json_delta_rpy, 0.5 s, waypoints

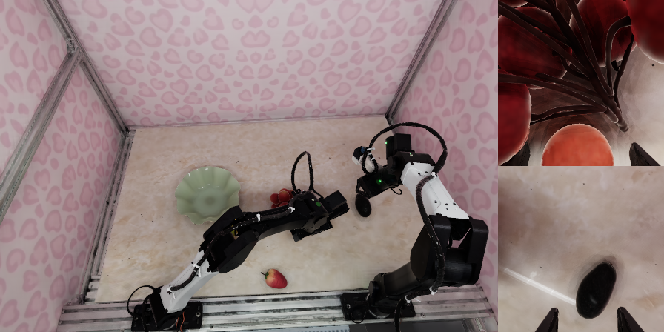R 331 -323 126, 31 17 -94, 45 -89 -1, 45. L 244 -141 22, 24 -9 -97, 27 -95 16, 78. Camera -136 47 949, 57 0 -82, -4 -100 -3

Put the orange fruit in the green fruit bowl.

{"right": {"position": {"x": 0.3, "y": -0.2, "z": 2.2}, "rotation": {"roll": 0.0, "pitch": -0.4, "yaw": 0.1}, "grip": 0.43}, "left": {"position": {"x": -0.1, "y": 0.0, "z": 0.7}, "rotation": {"roll": 0.1, "pitch": -0.3, "yaw": 0.2}, "grip": 0.83}}
